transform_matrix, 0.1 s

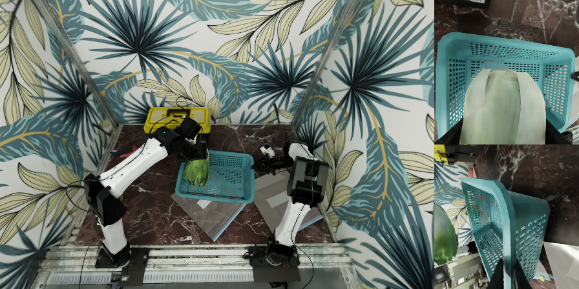R 355 -256 112, 9 86 -51, -7 -50 -86, 13. L 348 4 218, 32 -32 -89, -6 -95 32, 73. Camera -109 -63 883, 62 -2 -79, -1 -100 1
right matrix: 0.994 -0.069 0.091 0.355 -0.113 -0.504 0.856 -0.256 -0.013 -0.861 -0.509 0.112; gripper: 0.013
left matrix: 0.946 -0.062 0.319 0.348 0.047 -0.945 -0.323 0.004 0.322 0.320 -0.891 0.218; gripper: 0.073

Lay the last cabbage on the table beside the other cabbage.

right matrix: 0.993 -0.069 0.091 0.355 -0.113 -0.503 0.857 -0.256 -0.013 -0.862 -0.507 0.112; gripper: 0.006
left matrix: 0.943 -0.074 0.323 0.333 0.021 -0.960 -0.280 0.080 0.331 0.271 -0.904 0.221; gripper: 0.063
